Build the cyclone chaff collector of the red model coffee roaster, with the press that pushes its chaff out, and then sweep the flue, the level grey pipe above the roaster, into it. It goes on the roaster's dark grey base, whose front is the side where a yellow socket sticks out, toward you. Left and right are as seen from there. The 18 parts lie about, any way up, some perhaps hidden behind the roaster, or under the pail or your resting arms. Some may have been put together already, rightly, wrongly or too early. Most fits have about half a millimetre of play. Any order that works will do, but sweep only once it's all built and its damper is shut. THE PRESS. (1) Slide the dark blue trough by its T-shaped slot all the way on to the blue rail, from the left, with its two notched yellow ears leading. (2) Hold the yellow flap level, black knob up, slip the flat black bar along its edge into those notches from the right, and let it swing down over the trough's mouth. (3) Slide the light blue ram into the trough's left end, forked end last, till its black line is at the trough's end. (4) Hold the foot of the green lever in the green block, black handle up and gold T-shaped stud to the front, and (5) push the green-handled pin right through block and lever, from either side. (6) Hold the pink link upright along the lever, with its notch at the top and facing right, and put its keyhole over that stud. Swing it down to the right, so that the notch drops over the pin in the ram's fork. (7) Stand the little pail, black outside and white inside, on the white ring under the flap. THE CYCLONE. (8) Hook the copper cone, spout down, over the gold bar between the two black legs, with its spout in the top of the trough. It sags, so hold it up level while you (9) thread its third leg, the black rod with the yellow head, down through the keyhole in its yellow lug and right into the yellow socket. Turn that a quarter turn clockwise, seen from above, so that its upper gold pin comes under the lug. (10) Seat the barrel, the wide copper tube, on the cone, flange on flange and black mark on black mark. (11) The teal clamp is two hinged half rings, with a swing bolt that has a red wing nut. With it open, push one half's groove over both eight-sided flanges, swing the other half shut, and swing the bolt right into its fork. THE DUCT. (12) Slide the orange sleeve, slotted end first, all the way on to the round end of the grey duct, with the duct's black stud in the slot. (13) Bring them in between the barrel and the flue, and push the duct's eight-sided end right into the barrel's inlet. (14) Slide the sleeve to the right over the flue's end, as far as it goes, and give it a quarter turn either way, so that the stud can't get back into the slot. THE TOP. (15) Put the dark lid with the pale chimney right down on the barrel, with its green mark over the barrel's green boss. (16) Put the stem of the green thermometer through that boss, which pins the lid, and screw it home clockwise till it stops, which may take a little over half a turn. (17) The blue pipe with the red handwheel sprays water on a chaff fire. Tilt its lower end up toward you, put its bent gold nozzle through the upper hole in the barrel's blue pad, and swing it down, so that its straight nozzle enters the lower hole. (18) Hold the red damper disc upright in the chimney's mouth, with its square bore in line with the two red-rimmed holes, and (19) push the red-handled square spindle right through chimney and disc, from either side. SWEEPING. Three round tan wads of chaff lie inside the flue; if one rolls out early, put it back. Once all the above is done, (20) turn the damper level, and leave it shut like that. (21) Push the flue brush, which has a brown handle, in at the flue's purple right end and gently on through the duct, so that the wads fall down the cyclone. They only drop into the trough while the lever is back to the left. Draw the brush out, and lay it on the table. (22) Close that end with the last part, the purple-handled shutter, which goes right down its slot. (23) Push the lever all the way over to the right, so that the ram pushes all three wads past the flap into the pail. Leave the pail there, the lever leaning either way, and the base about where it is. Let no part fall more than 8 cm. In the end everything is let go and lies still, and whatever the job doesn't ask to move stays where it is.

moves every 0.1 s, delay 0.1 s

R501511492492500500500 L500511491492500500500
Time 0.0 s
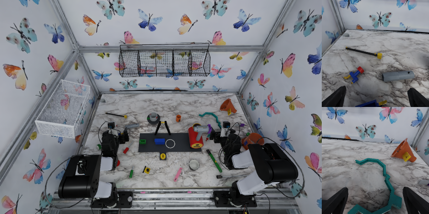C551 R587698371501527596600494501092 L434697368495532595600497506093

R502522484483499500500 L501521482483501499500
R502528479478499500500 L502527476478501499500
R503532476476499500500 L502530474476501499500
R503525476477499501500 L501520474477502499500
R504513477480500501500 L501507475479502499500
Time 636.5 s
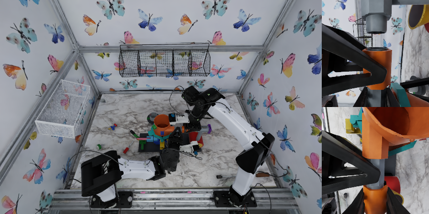C551 R529665346474596499499501600033 L521663348525501597499600499025

L500500500500500500490
L500499500500500500491
L500500500500500500491
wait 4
R502500500500499499500 L499500500500500499506
R504500500500498499500 L498500501
R505500501 L498500501499499498500
R505500502 L497500501
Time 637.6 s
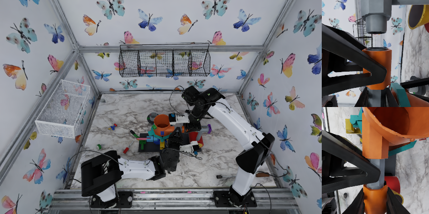C551 R529665346474596499499501600033 L521663348525501597498600499024

R506500501 L497500500
R507499501 L497500500
R508500502 L497500500
R508500501 L497500500
R507500501 L497500500
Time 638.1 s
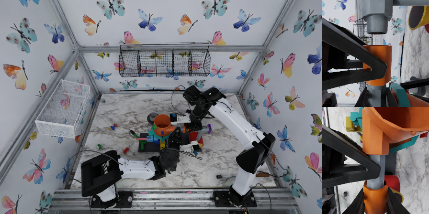C551 R531664347474597498498501600033 L521663348525501597499600499024

R506500500 L498500500
R506501500 L498500500
R507501500 L498500500
R505501500 L498500500
R503500500 L498500500
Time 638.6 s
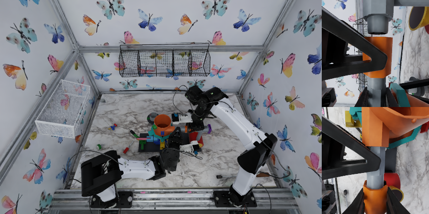C551 R533664347474597498499501600033 L521663348525502597500600498024

L498500500
L498500500
L498500500
hold
hold
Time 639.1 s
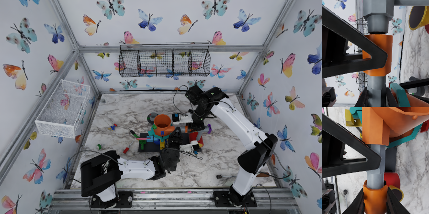C551 R533664347474597499498501600033 L521663348525502597500600498024

hold
hold
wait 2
R500501500
R501502501500500501500
R503502501 L500501500
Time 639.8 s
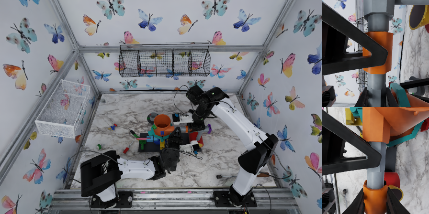C551 R533664347474597499498501600033 L521663348525502597500600498024

R504502500 L500502500
R503501500
R502501500
R502501500
R503501500
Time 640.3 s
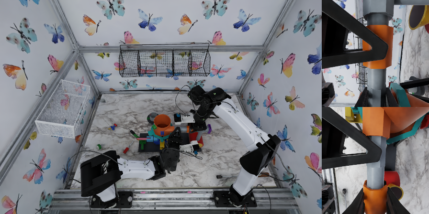C551 R535664347474596499498500600033 L521663348525502597500600498024

R503501500
R503501500
R503501500
R504501500
R504501500
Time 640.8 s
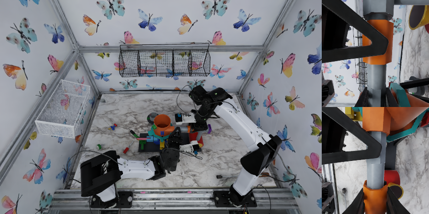C551 R536664347474596499497500600033 L521663348525502597500600498024

R504501500
R504501500
R504501500
R504501500
R505501501
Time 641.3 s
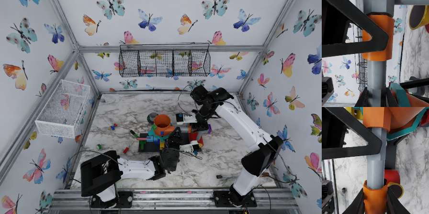C551 R537664347473596499497500600033 L521663348525502597500600498024

R504501501
R504501501
R503501501
R503501501
R503501501
R503501501
R502501501
R502501501
R502501501
R502501501
R502501501
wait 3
L499500500500500500514
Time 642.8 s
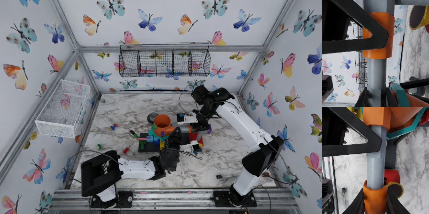C551 R537664347472596499497500600033 L521663348525501597501600498024

L499500500500500500514
L501499500500501500509
L504497500
L504497500
L504497500
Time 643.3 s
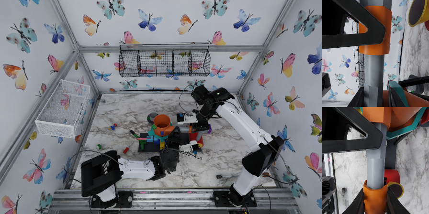C551 R537664347472596499497500600033 L520664348524502597500600498037

L504497500
L504497500
L503497500
L503497500
L503497500
L503497500
L502497500
L502497500
L502497500
L502497500
L501497500
L501498500
hold
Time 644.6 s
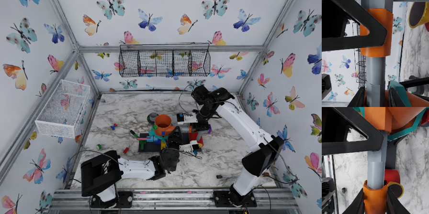C551 R537664347472596499497500600033 L520663348524502597500600498037

hold
R500501500 L495499488500498500500
R499501499 L491499476500497500500
L490501472500498501500
L490504472499499503500
L489505481499500506500
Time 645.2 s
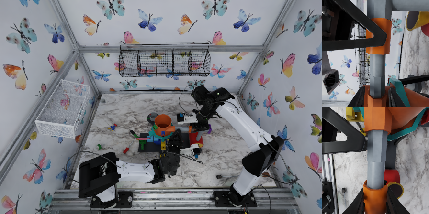C551 R537664347472596499497500600033 L520663342525501597501600498037

L490506485498500508500
L490506487498501509500
L490505487497501509500
L486505486496502511500
L483505485496503512500
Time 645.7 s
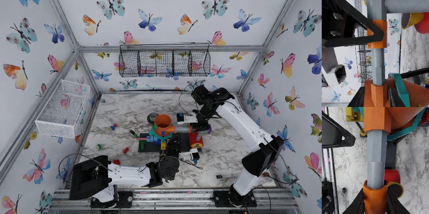C551 R538664347472596499498500600033 L519662338527505596495600497037

L476495489495503508500
L472487493495502504500
L476490496495502502500
L480485500496501498500
L483480505496500494500
